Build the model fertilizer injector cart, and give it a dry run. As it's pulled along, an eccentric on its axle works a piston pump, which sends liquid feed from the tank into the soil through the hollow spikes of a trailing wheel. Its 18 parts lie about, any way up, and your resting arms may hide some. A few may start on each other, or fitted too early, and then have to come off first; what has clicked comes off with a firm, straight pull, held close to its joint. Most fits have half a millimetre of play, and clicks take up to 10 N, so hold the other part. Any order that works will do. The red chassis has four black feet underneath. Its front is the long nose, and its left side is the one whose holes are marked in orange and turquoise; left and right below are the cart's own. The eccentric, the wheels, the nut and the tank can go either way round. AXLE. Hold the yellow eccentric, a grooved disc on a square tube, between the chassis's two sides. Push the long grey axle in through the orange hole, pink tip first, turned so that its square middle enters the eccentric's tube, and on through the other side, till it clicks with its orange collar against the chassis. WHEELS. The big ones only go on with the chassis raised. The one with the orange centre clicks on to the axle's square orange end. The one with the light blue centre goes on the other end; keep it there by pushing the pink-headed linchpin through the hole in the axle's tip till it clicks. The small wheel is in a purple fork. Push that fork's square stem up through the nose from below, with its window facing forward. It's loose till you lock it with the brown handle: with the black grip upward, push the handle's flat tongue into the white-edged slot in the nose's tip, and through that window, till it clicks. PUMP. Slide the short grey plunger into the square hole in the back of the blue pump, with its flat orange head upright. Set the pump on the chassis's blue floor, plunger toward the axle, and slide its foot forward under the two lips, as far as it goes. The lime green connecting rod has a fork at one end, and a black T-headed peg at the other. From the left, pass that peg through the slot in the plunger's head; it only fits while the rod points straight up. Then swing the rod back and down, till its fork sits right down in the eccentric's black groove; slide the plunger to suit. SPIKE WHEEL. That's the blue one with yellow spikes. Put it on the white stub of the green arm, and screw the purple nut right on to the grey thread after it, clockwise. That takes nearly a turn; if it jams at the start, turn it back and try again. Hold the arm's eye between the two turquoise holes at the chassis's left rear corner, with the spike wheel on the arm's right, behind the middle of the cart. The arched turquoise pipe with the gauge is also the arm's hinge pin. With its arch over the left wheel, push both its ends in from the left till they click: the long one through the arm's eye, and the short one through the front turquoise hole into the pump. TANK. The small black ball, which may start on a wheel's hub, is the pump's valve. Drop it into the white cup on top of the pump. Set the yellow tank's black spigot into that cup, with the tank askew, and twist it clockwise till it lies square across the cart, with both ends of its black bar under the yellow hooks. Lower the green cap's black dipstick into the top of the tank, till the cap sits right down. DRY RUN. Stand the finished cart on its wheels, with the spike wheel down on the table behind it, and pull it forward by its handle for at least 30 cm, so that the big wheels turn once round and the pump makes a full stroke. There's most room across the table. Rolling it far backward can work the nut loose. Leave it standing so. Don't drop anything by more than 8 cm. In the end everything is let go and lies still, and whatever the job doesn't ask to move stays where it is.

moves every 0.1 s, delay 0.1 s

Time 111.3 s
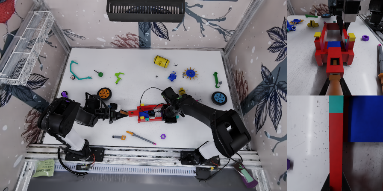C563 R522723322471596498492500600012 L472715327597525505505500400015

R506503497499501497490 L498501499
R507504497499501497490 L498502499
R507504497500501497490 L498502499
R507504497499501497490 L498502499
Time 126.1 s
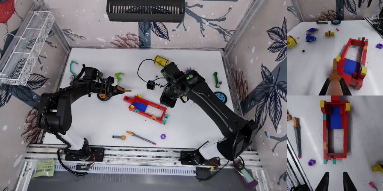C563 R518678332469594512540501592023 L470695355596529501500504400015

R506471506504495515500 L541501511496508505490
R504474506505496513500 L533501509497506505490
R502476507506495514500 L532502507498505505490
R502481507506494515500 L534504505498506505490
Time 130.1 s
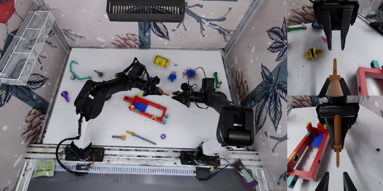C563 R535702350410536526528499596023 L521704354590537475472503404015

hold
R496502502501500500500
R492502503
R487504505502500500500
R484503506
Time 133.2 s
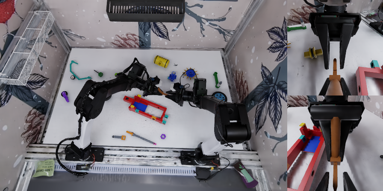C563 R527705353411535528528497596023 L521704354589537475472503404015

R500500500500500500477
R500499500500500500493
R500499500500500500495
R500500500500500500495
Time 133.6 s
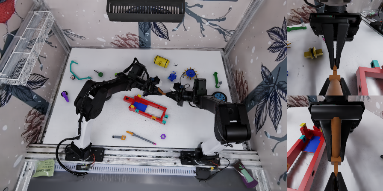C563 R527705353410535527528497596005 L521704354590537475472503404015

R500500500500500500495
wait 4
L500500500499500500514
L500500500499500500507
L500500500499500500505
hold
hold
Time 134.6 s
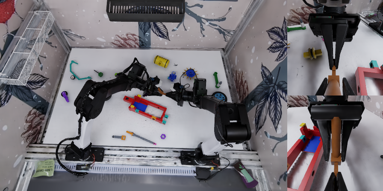C563 R527705353410535527528497596005 L521704354589537474472502404022

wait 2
L495498503
L489496504
L478491506
L468485508
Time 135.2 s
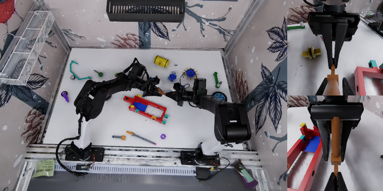C563 R527705353410535527528497596005 L520704353589537474471500404022

R498501502499501496495 L459477511
R495502504498502493495 L456468511503501499500
R495502503497502493495 L469468507505502498500
R493505502495503491495 L471466506505501498500
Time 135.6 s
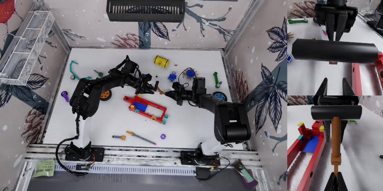C563 R525705355412539527528496596006 L508702359589538475474498403022

R493507502494504489495 L469467505504500499500
R491507504493505486495 L464466508504498499500
R491507505492505485495 L460465516505494500500
R492508505491506484495 L458467520505491502500
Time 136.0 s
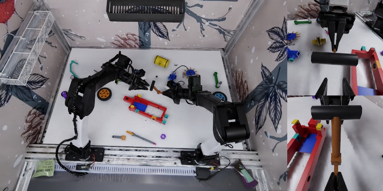C563 R521706357418550527530497595006 L498696362589539478477498403022

R493511504490507483495 L460470521504490503500
R497513500491506487495 L471477516504492503500
R498516500490506486495 L469481516504491504500
R498517500489507485495 L466483517504489506500
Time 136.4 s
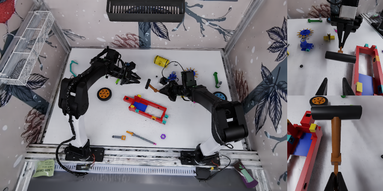C563 R518707359426561527533498594006 L489691368590541486486497401022

R493515503489506484495 L459481522505486507500
R496512501491505487495 L466481519505488506500
R498513501491506487495 L465483518504488506500
R499514500491507485495 L463486517503487506500
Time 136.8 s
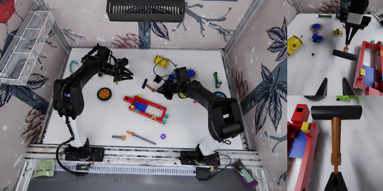C563 R515708361435572525536500593006 L478689374589545498498499400022

R495513501490506484495 L457487519503485507500
R496511500492505487495 L463487516503487506500
R498512500491506486495 L462490514503487506500
R500514499491506485495 L461494512502486507500
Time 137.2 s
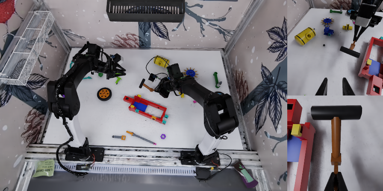C563 R512710363445580523539501592006 L468687380587548509511499401022

R496513500490506483495 L455497513501484507500
R499512498492505486495 L462497511502487506500
R499512498491506485495 L461499511502487507500
R500514498490507483495 L460501510502486507500
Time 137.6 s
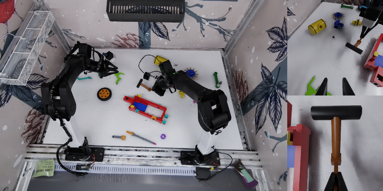C563 R509711364456588519542501591006 L457688384583552520524499403022

R497513500490506482495 L459501508502486507500
R495514499489507479495 L455501509503485507500
R496515498487508476495 L457500509503486507500
R496516498486509473495 L470502505503489507500
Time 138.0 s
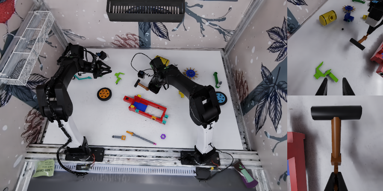C563 R503713369471595515547501588006 L445690386578556529536499407022

R498517495485509472495 L482504502503492506500
R508515489487507477495 L503504498503499505500
R517512484489505483495 L517503496504503504500
R522508482491504488495 L529501495505507504500
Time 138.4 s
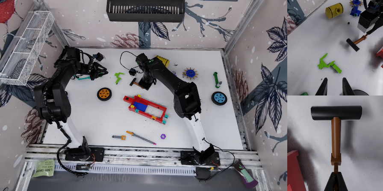C563 R498716371488599508551499586006 L443694386575558532540499408022

R517505488494503492495 L534502493504508503500
R512504493497502494495 L529500495505507503500
R510504495497502496495 L520499497505505503500
R507503496498501497495 L514499498504503503500
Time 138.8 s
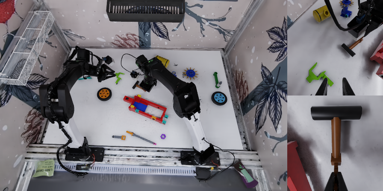C563 R501717368493600504553500585006 L455696382578558524530500405022

R505503497 L511499499504502502500
R502503498 L510499499503502502500
R502503499 L508499500503502502500
R501503499 L507499500503501502500
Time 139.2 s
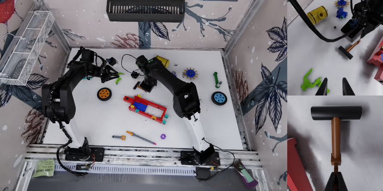C563 R502717368495600503553500585006 L459697381578558521526500404022

R500502499 L507499501503501502500
R500502499 L507500501503501502500
R500502499 L506501500503501502500
R501502499 L503501501502501502500
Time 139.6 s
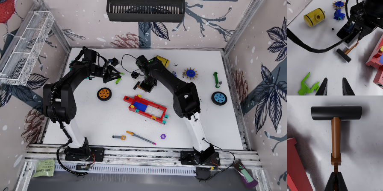C563 R502717368495600503553500585006 L462696380579558520524501403022

R500502499 L500501501502500503500
L498501502502499503500
L498501502502499502500
L498500502502499502500
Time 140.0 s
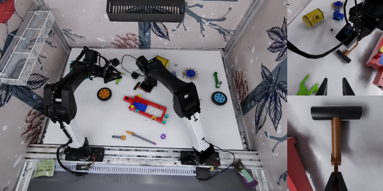C563 R502717367495600503553500585006 L463697380579558520524502403022

L498500502502499502500
L498500502
hold
hold
hold
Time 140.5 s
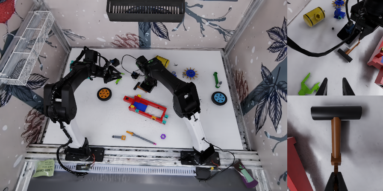C563 R502717367495600503553500585006 L462697381578559521524503403022

L501498500
L501497500
L501497499
L500497500
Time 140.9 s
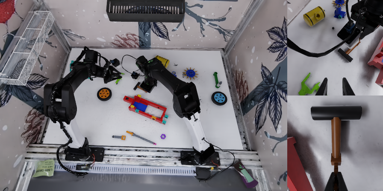C563 R502717367495600503553500585006 L462697381578559521524503403022

L500497500
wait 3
R499503501
R499506501500500502495
R499506501
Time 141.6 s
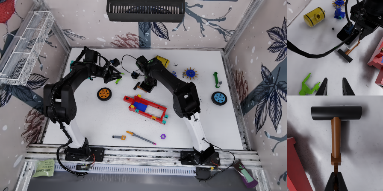C563 R502718368495600503553500585006 L462697380578559522524503403022

R500508499
R499506500
R500504500
hold
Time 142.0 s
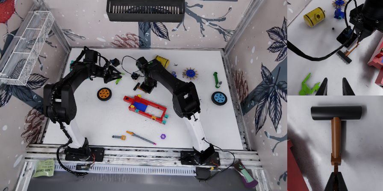C563 R501720368494600503553500585006 L462697380578559522524503403022

hold
R501501498
R501501498
R501501498
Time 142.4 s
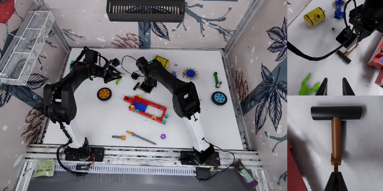C563 R501720368494600503553501585006 L462697380578559522524503403022

R501501498
R501501498
R501501498
R501501498
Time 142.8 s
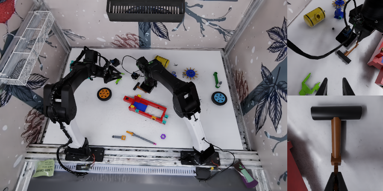C563 R501720368493600503553501585006 L462697380578559522524503403022

R501501498
R501501498
R501501498
R501501498500500500521
R501501498500500500521
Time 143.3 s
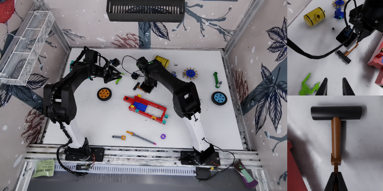C563 R501720368493600503553501585010 L462697380578559522524503403022

R500500499500500500515
R496492505
R496491506503500502500
R496492506503500502500
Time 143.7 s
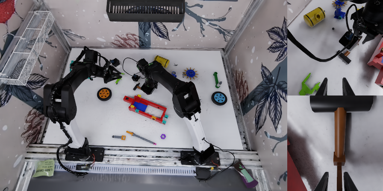C563 R502722366494600501553502585025 L462697380578559522524503403022

R498488504 L500499495500501502500
R499483503 L501498490500501503500
R500472501 L502497480499502507506
R503463498 L503498470499503510506
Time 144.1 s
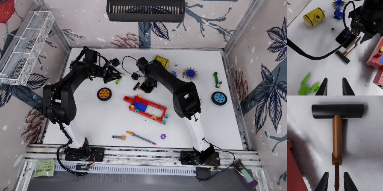C563 R501719368493600503553501585025 L462694379577560522524504403024

R507464498500502500500 L504503458497505514512
R510469497500504499500 L503508451495505517509
R512476496500505499500 L500512456495504516505
R511481497500505499509 L499514456494504517500
